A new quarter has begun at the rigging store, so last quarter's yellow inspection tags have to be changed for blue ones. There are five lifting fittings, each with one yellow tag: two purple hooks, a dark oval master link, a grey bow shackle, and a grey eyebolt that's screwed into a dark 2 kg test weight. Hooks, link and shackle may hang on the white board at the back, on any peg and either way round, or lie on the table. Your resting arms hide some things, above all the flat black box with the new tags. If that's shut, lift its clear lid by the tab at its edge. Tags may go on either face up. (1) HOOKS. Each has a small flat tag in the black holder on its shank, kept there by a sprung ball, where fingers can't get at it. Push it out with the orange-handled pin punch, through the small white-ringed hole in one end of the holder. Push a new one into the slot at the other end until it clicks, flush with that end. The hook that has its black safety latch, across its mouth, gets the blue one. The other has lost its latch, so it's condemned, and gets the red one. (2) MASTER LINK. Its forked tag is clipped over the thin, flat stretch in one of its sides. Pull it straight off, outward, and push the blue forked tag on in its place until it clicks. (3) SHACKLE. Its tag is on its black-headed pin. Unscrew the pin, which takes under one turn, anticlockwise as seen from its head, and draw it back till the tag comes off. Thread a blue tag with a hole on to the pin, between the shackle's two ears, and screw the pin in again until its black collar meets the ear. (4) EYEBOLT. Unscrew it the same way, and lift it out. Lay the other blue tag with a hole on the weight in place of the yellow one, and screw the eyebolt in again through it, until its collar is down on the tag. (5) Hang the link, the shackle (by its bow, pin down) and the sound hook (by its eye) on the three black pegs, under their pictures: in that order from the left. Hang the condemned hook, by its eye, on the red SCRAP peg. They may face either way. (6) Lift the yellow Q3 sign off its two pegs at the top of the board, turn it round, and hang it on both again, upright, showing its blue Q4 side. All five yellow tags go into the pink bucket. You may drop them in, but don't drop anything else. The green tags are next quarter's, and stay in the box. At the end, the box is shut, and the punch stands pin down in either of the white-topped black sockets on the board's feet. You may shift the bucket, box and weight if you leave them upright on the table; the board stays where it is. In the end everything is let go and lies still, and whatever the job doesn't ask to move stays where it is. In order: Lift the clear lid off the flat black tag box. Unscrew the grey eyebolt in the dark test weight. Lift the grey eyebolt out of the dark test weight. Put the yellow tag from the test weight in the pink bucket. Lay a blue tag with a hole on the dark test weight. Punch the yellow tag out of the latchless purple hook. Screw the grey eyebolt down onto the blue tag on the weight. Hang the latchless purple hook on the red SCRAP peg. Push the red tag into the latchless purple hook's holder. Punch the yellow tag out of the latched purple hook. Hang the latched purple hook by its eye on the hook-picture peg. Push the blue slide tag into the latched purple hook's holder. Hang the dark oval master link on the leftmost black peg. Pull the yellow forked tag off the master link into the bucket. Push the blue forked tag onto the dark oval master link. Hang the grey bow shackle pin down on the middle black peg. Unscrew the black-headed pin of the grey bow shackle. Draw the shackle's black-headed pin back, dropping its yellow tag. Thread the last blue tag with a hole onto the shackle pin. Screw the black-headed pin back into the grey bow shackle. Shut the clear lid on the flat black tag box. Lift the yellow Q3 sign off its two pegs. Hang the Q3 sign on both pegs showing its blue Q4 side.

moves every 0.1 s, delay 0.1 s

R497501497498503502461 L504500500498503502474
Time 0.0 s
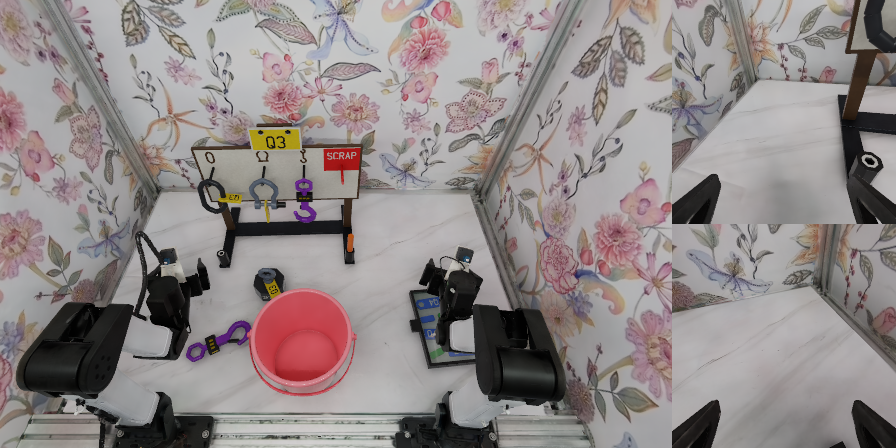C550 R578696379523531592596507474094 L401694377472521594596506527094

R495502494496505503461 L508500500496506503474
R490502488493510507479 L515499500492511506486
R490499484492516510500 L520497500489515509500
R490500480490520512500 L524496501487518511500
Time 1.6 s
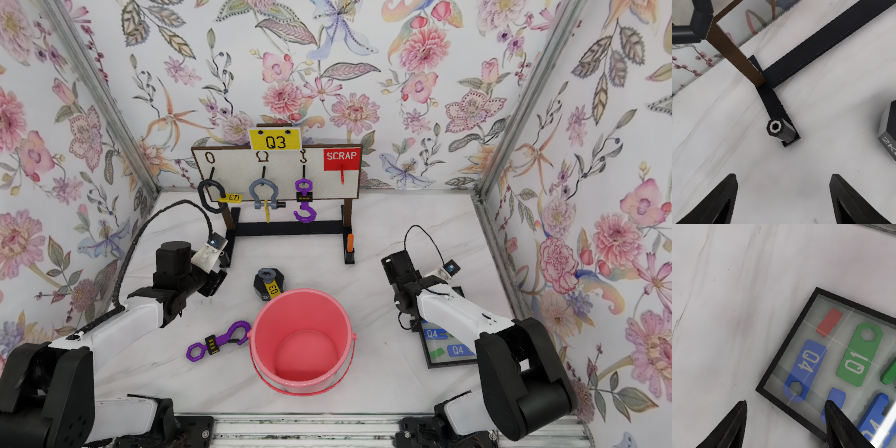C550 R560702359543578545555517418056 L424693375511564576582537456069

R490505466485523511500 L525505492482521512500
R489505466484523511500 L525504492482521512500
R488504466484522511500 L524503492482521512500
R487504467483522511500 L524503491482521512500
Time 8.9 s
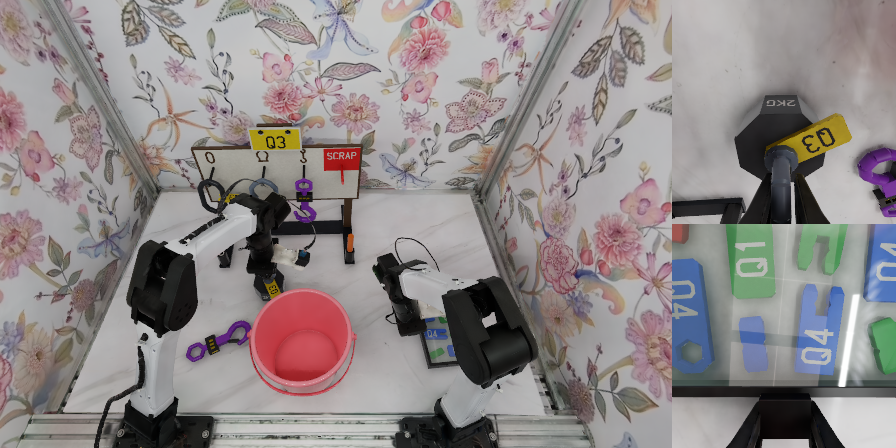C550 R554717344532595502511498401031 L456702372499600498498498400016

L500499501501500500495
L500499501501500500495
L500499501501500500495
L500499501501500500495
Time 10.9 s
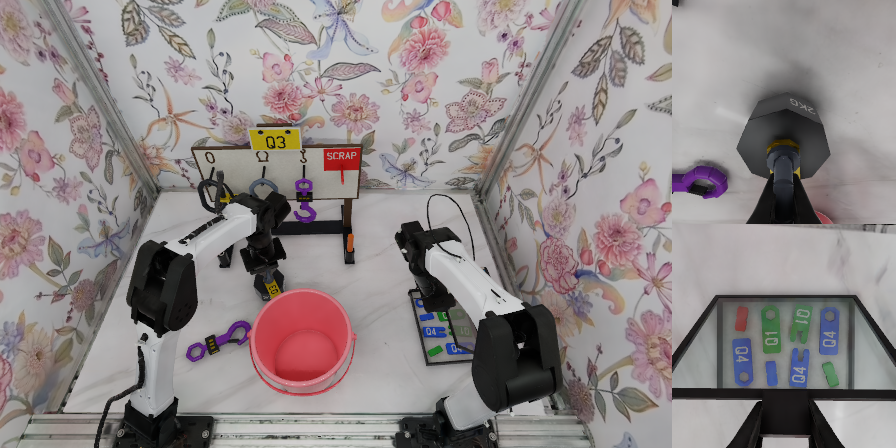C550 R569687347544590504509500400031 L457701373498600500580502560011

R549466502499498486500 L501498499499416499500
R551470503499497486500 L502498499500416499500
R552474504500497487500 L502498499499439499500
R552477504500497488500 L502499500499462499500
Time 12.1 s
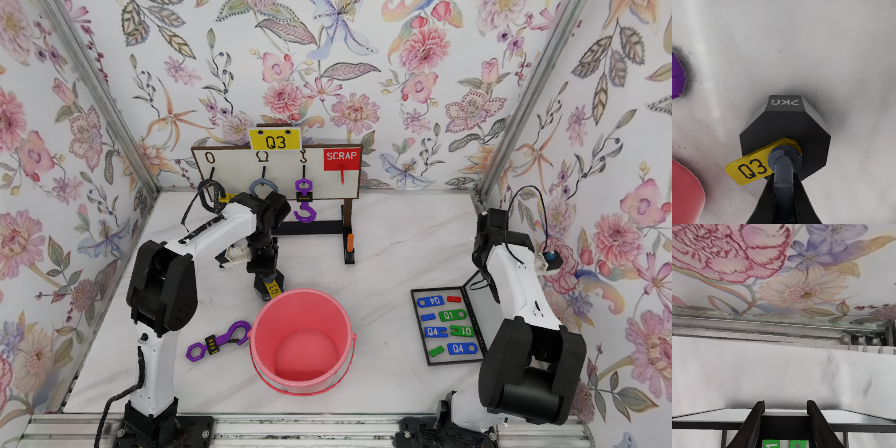C550 R608680349562579505509500400030 L457701374497600499498501600011

R518497504499498493500
R513496503499499494500
R510495503499499495500
R509495502499499495500 L502501501
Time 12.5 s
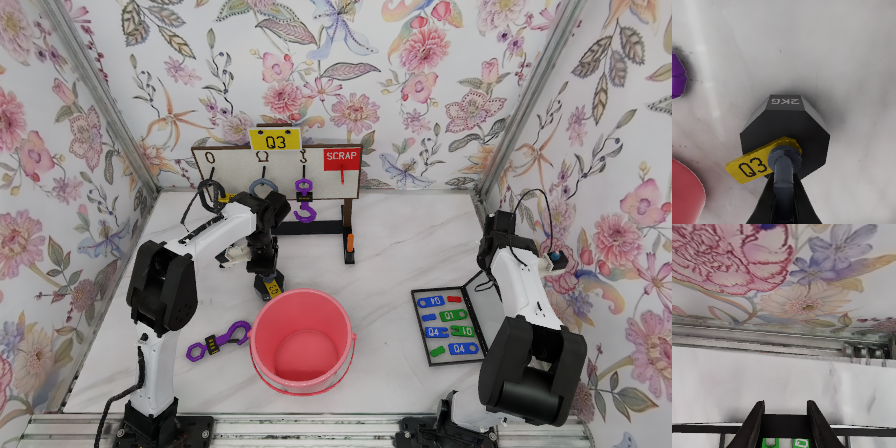C550 R611680350563577506510499401030 L457701374497600499498501600011

R508495502499499496525
R508495502499500496525
R504497502499500498515
R500500503
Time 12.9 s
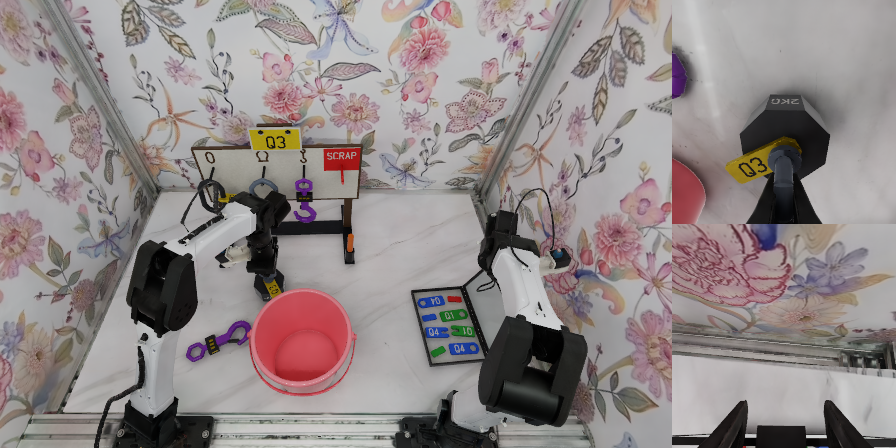C550 R613679349568573505510497401055 L457701374497600499498501600011

R498502504
R497502504
R491494503
R486488502
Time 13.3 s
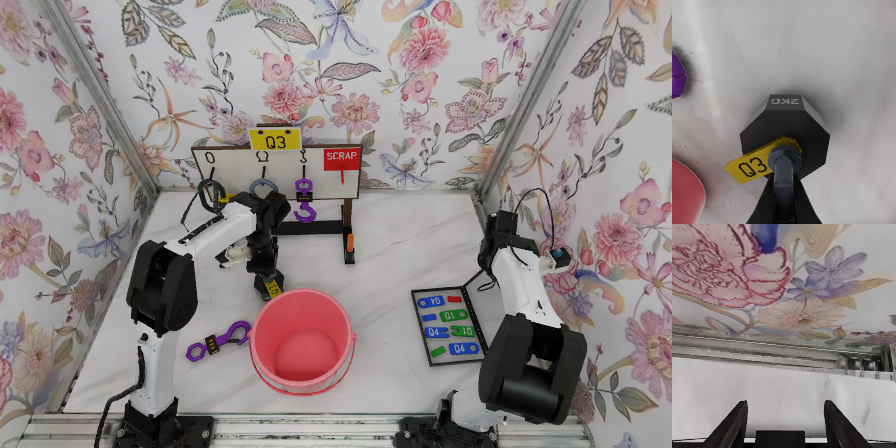C550 R614679350568573504511496401055 L457700374497600499498501600011

R483485500
R483488497
R485490493
R488492492
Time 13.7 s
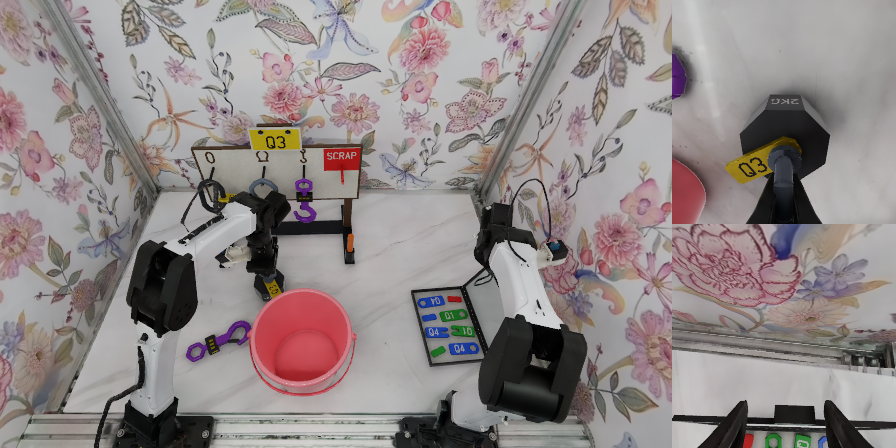C550 R610674352567574507512498401055 L457700374497600499498501600011

R489492492
R490492492
R490492493
R491491493
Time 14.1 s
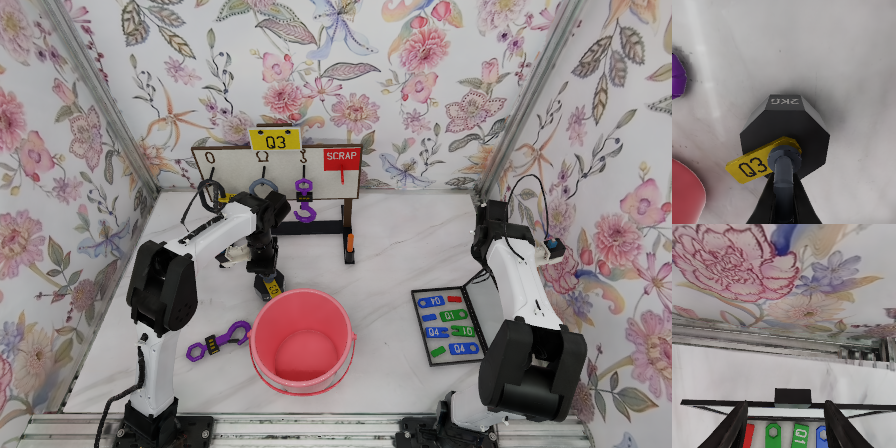C550 R607673351567574506512497401055 L457700374497600499498501600011

R493493493
R495495493
R496497494
R497497494
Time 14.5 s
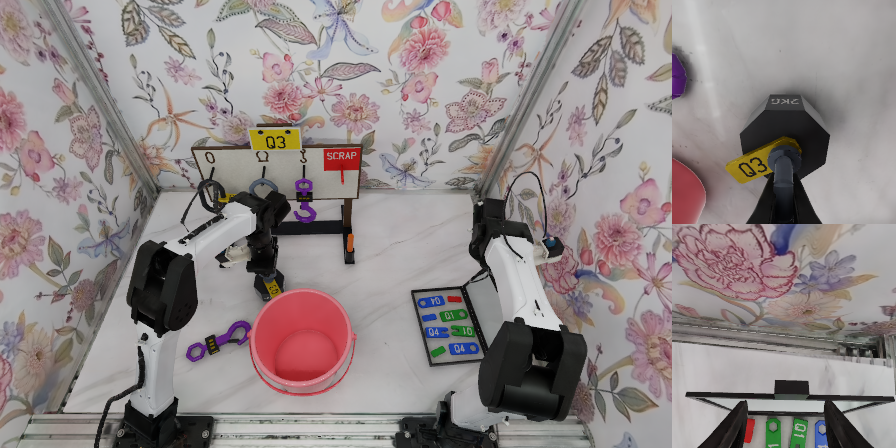C550 R606672351567574506511497401055 L457700374497600499498501600011

R497496495
R497496495
R498496496
R499497497
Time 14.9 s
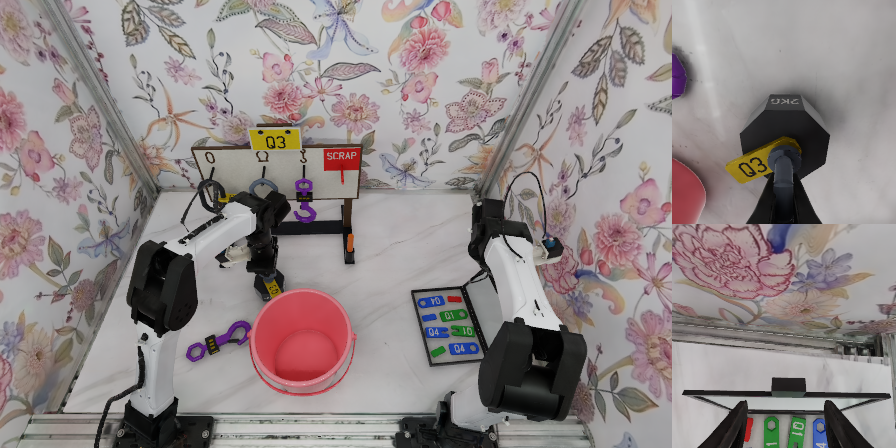C550 R605672350566575505511496401055 L457700374497600499498501600011

R500497498
R500497499
hold
hold
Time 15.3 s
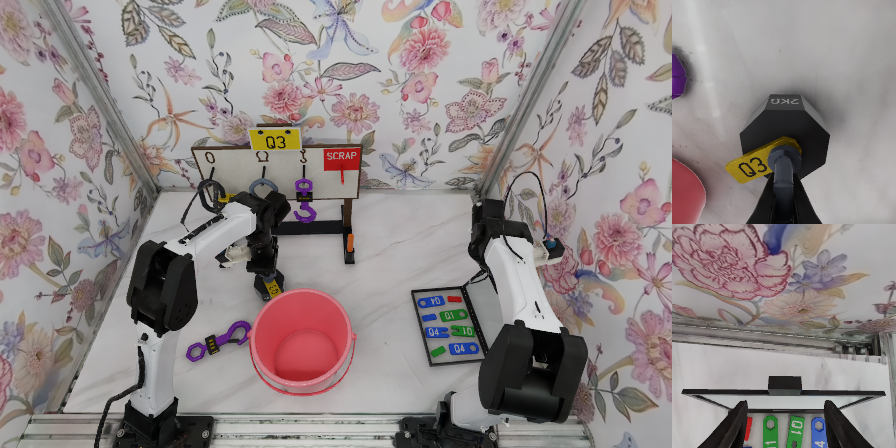C550 R605671349567574505510497401055 L457700374497600499498501600011

hold
hold
R497503499499496500500 L500500499499501499540
R494506498499492501500 L500500499499501499540
R487510495497485502500 L495500498499500503540
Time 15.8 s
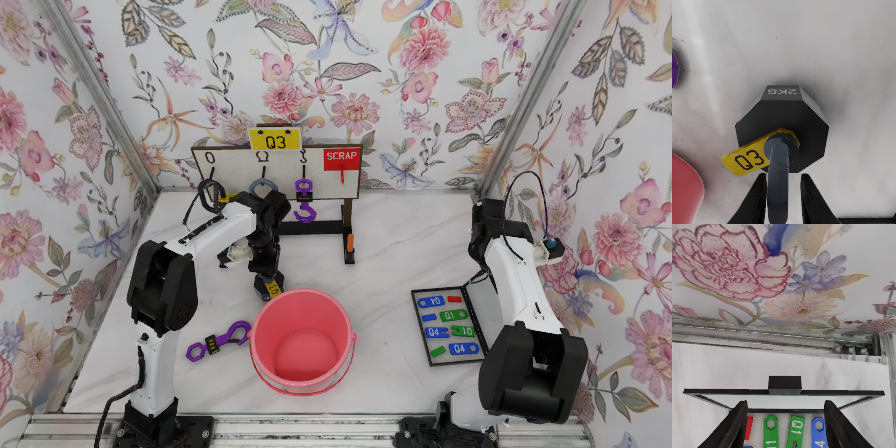C550 R605670349567574506512498401055 L460700375504600500499500600050

R482517493494479503500 L488502496499500506519
R475519494492475504500 L487502496499499507511
R472518496492473505500 L487501496499500507500
R468515497492472505500 L489501496499500506500
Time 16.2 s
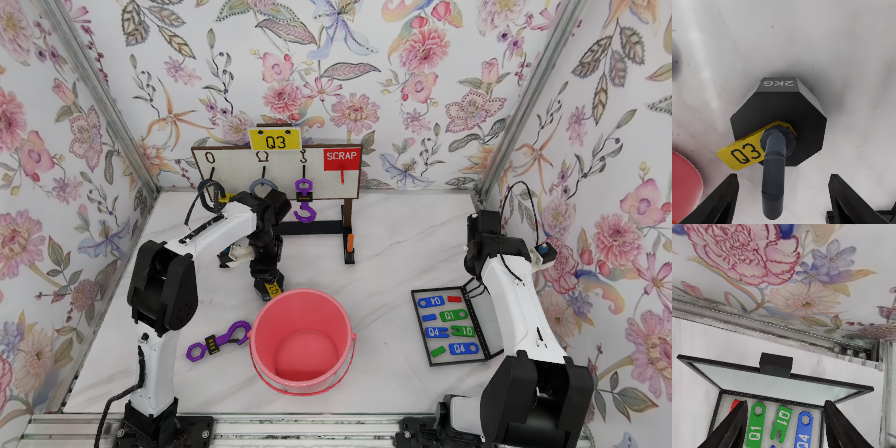C550 R599672346564575516531493405055 L460700375502600500499500600068

R465514496492472505500 L492501496499500504500
R462512495492472505500 L495501497499522503500
R460511493491472505500 L497501498500545501500
R457510491490472505500 L499501498500563501500
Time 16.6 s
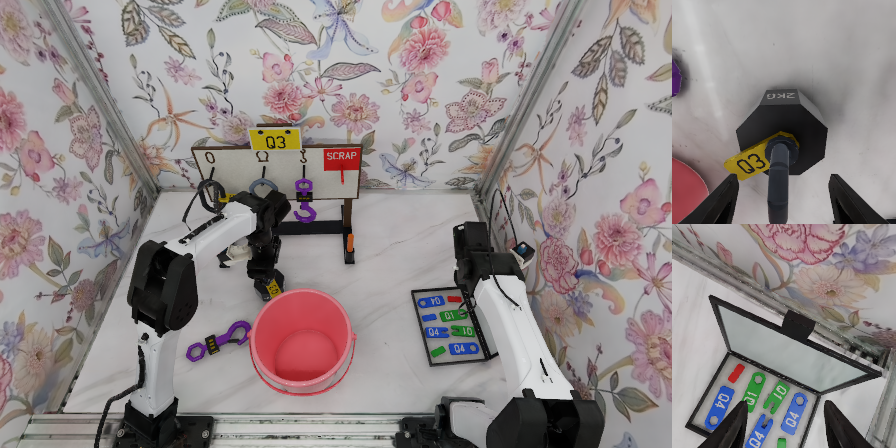C550 R588672345557577530555491417055 L458700374498600499514501599068

R455509488488473505500 L500501499500573500500
R454509486487473505500 L500500500500577500500
R454508484487474504500 L501500499500579499500
R467506488490482504500 L501500499500559499500
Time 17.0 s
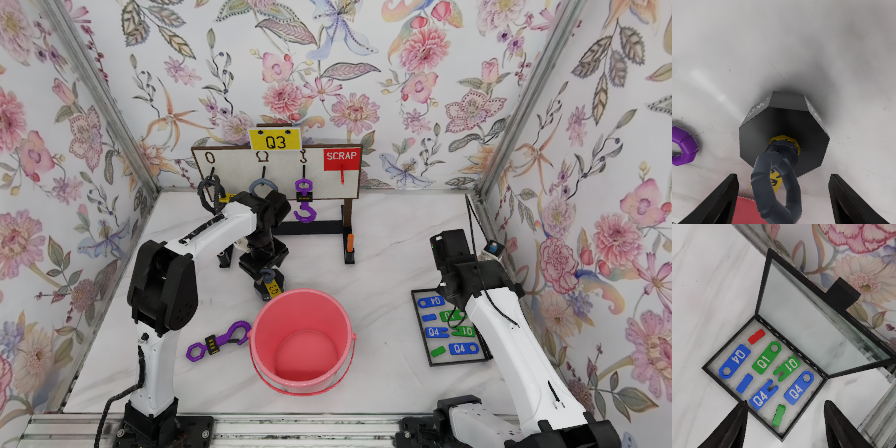C550 R574672342545581538576487437055 L458701373498600499574502567068

R467502489492483504500 L501500500500558499500
R463499490492482504500 L501500500500560499500
R466499491493484504500 L502500501500551499500
R464499490493484504500 L502500501501553499500
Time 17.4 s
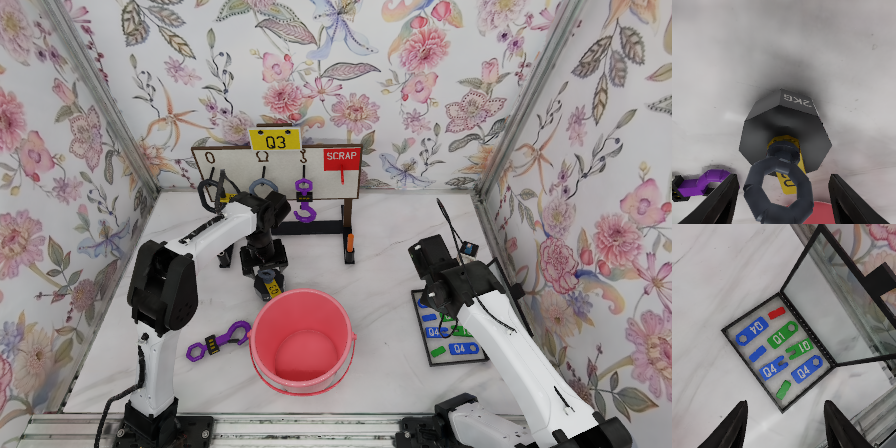C550 R563670340536583542587485454055 L457701372499600499598502518068

R463500489492484503500 L502500502501557499500
R465501490492486503500 L502500502501551498500
R463501491491485503500 L503500502501554498500
R461501490491485503500 L503500502501557498500
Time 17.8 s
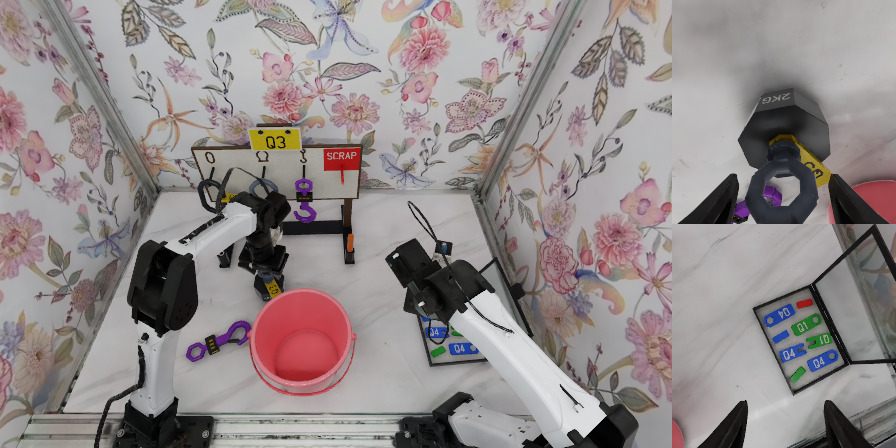C550 R553668337528585544594485469055 L457701371498600498595501469068

R463501490491486503500 L503499502501552498500
R461501489491486503500 L503499502501554498500
R460502489491485503500 L504499502501557498500
R461502489491486502500 L504499502501553497500
